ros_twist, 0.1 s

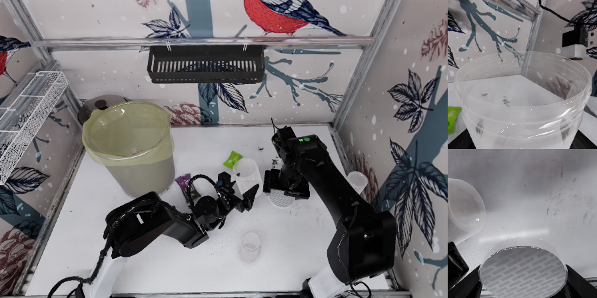R 284 -236 163, 7 3 -100, -17 -98 -4, 84. L 346 -131 142, 72 -69 11, -69 -69 23, 81. Camera -128 -56 873, 65 0 -76, -1 -100 -1

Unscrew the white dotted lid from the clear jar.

right_twist: {linear: {x: 0.000, y: 0.000, z: 0.000}, angular: {x: 0.00, y: 0.00, z: 0.00}}
right_gripper: {position: 0.068}
left_twist: {linear: {x: -0.036, y: -0.013, z: -0.181}, angular: {x: 0.48, y: 0.03, z: 0.04}}
left_gripper: {position: 0.068}
